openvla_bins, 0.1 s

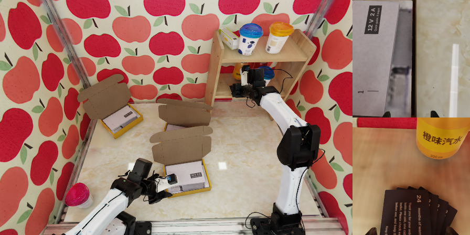R 327 -148 966, -6 -23 97, 100 -7 4, 63. L -33 310 788, 68 35 64, 19 76 -62, 33. Camera 888, -1 -64 -77

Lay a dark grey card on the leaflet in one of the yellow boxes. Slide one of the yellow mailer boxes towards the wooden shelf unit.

128 127 129 128 128 128 173 129 129 128 128 128 128 90
